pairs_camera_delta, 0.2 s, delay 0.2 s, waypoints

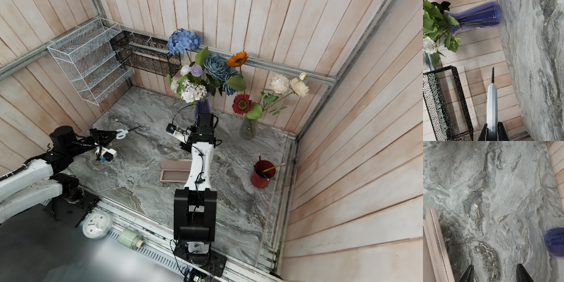R -119 -7 813, -56 -5 83, 38 -90 20, 37. L -447 -32 870, 70 -39 60, -32 58 75, 7. Camera 860, 1 -58 -82

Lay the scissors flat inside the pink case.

R: position x=-19 y=+9 z=+1 rotation rx=-3.0 ry=-3.7 rz=-7.2 grip=-1 | L: position x=+29 y=+8 z=-10 rotation rx=+0.8 ry=+1.7 rz=+3.4 grip=-7
